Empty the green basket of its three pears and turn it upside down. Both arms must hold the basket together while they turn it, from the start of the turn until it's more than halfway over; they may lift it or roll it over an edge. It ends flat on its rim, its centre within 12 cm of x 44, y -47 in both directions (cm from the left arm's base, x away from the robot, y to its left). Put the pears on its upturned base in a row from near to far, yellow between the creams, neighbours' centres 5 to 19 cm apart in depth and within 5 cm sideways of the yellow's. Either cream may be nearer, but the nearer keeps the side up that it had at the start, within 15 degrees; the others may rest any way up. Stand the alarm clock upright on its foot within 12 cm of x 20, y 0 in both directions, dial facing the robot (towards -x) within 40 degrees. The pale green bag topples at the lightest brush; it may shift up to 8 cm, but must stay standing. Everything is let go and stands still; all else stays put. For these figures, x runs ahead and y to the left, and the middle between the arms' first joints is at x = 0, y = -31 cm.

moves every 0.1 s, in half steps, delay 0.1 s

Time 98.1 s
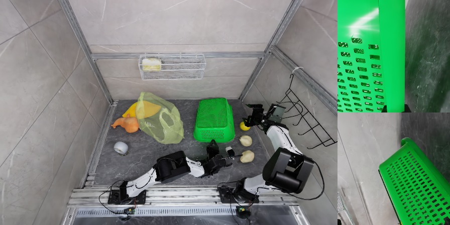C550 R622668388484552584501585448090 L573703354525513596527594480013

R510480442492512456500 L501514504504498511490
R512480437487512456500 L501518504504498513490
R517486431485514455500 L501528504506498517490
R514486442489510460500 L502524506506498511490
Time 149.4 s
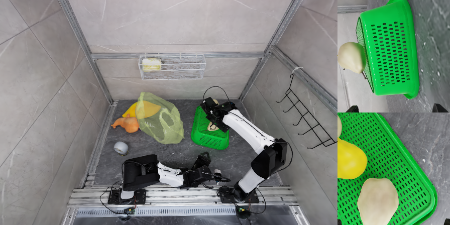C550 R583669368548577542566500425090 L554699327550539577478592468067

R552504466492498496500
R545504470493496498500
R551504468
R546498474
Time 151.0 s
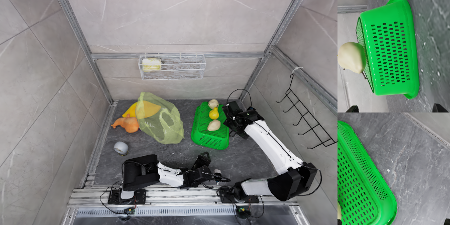C550 R600666357549577540567496426090 L554699327550539577478592468067

R503510501
R503510501
R503508501
R500504500
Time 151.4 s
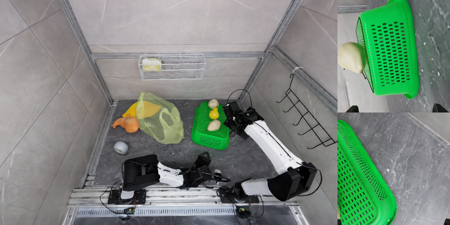C550 R600667357549578539567495426090 L554699327550539577478592468067

hold
hold
hold
hold
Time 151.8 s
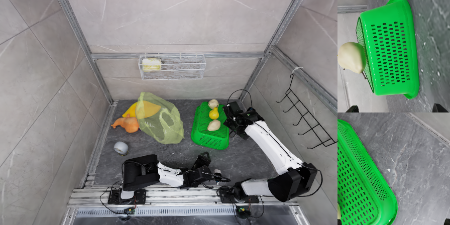C550 R600667357548578540567497426090 L554699327550539577478592468067

hold
hold
hold
hold
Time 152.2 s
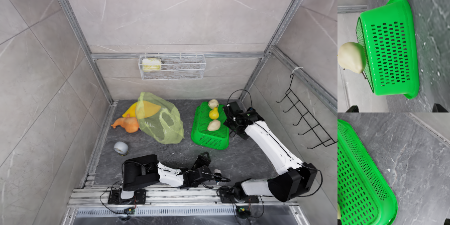C550 R600667357548578540567496426090 L554699327550539577478592468067

hold
hold
hold
hold
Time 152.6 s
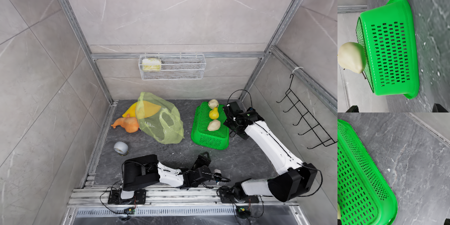C550 R600667357548578540567496426090 L554699327550539577478592468067

hold
hold
hold
hold
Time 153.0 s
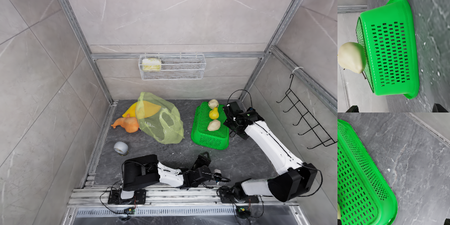C550 R600667357548578540567496426090 L554699327550539577478592468067

done
